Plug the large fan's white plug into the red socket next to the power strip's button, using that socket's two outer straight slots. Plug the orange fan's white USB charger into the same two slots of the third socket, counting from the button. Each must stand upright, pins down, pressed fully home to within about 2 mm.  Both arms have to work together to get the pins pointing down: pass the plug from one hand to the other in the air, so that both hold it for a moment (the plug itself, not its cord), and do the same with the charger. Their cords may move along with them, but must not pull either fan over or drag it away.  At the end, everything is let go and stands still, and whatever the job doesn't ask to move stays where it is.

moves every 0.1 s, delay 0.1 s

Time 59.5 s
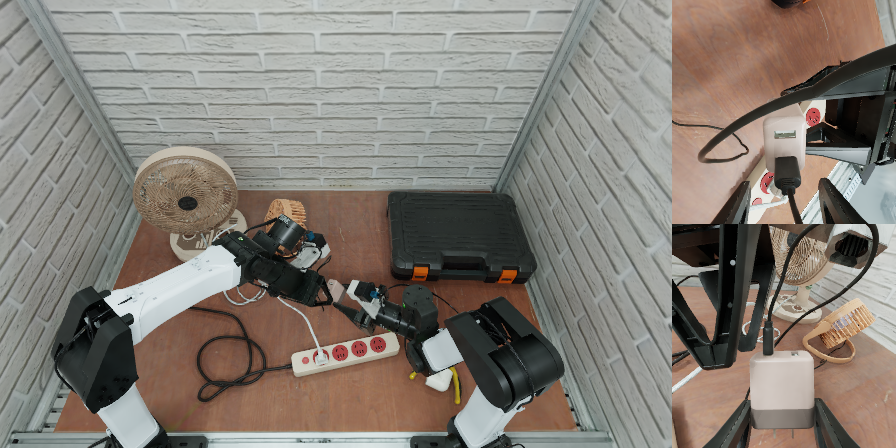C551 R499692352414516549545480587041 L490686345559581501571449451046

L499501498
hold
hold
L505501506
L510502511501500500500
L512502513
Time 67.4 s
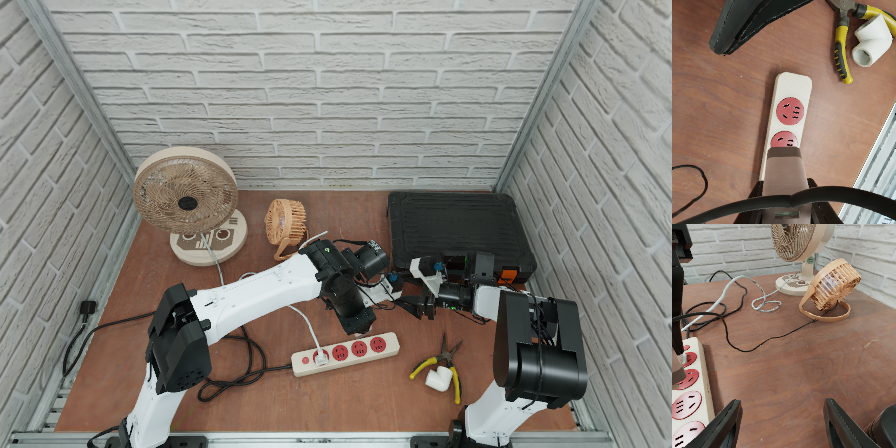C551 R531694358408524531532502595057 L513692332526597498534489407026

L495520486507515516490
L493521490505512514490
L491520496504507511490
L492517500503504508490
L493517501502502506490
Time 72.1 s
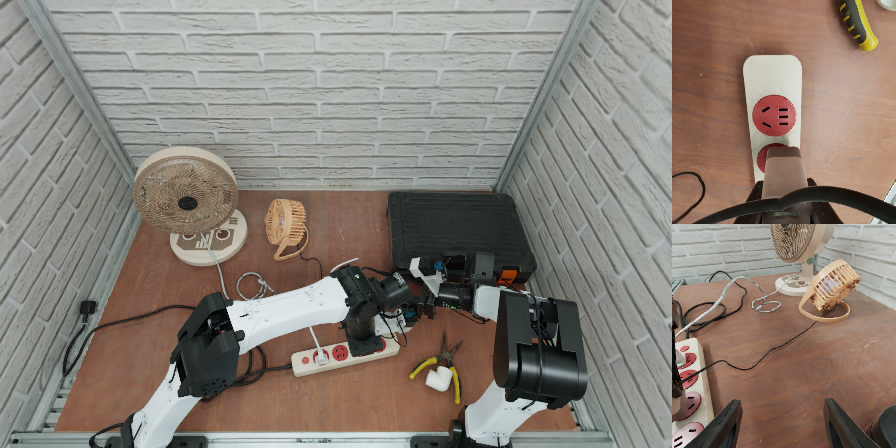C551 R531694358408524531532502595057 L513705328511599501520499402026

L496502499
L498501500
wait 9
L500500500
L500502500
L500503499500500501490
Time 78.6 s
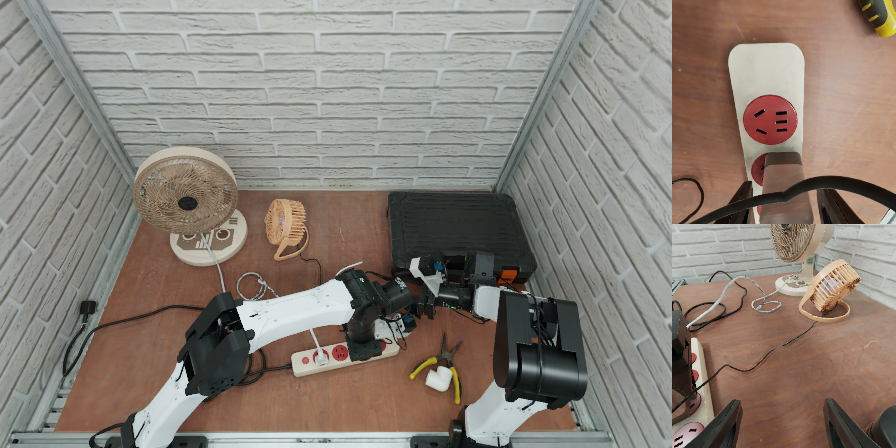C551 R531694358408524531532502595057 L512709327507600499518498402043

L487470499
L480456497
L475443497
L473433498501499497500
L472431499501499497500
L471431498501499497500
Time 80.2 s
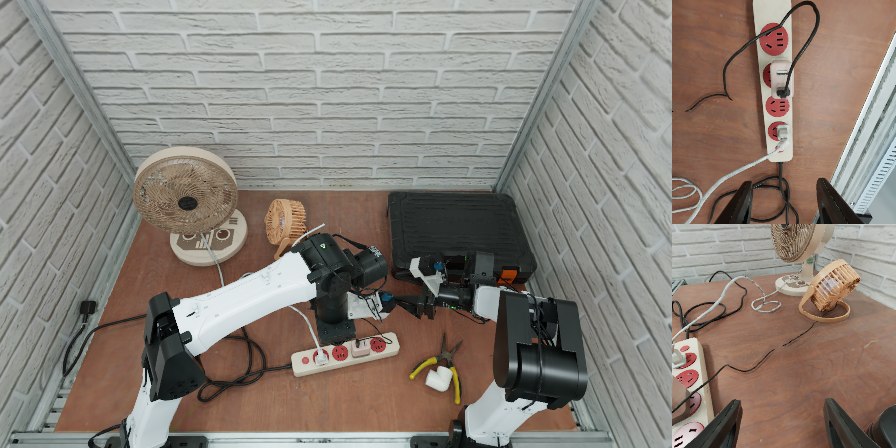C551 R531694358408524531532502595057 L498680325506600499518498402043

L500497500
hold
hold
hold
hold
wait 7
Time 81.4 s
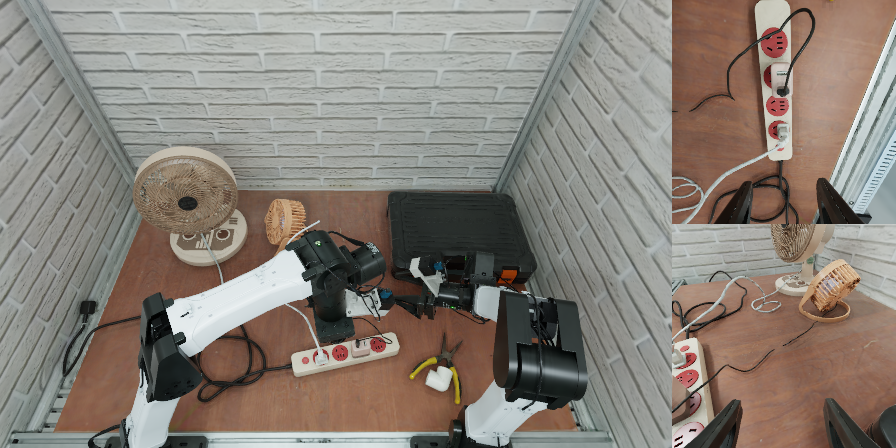C551 R531694358408524531532502595057 L498679325507600499518497402043

hold
hold
hold
hold
hold
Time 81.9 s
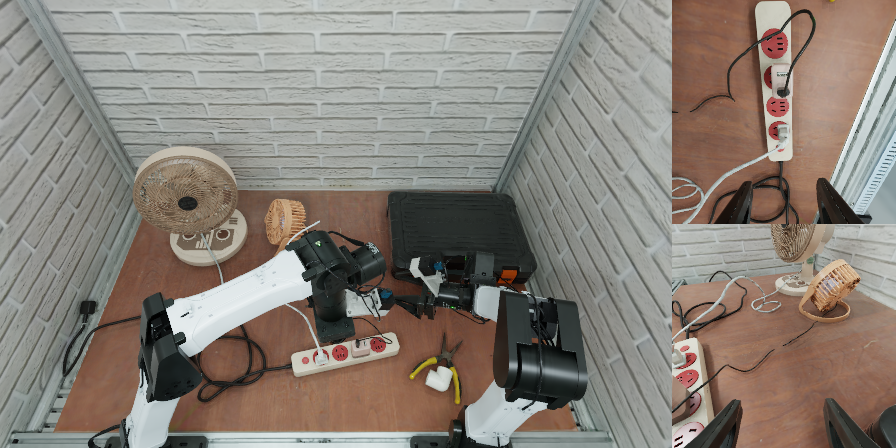C551 R531694358408524531532502595057 L498679325507600499518498402043

hold
hold
hold
hold
hold
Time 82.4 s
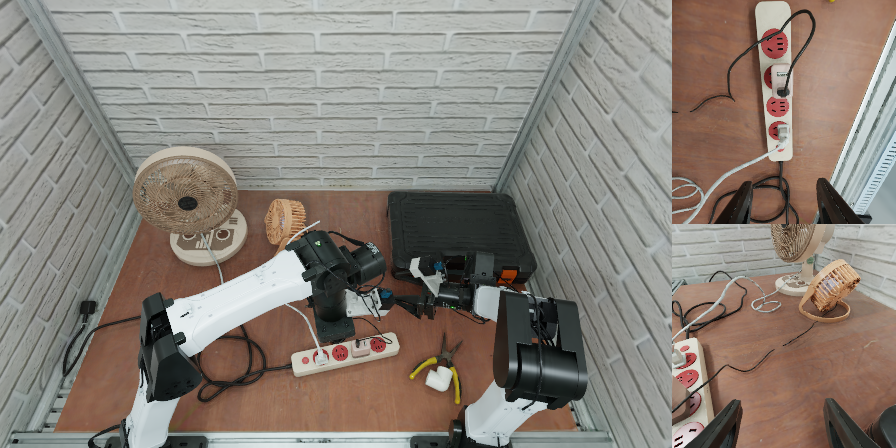C551 R531694358408524531532502595057 L498679325507600499518498402043

hold
hold
hold
hold
hold
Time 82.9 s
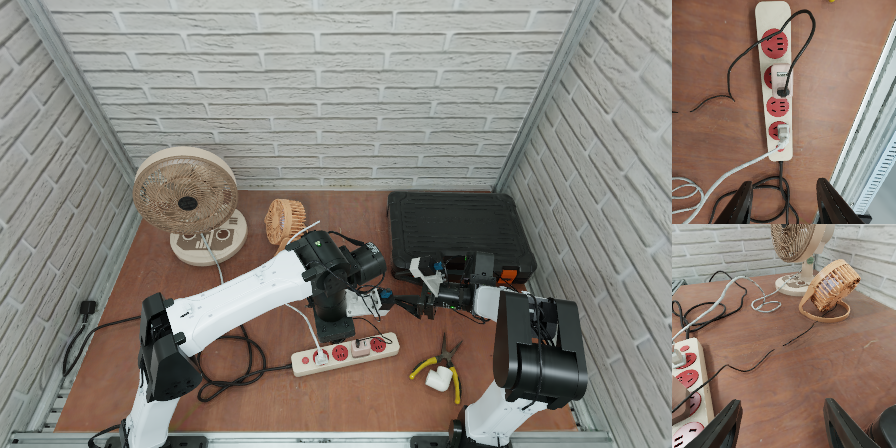C551 R531694358408524531532502595057 L498679325507600499518498402043

done
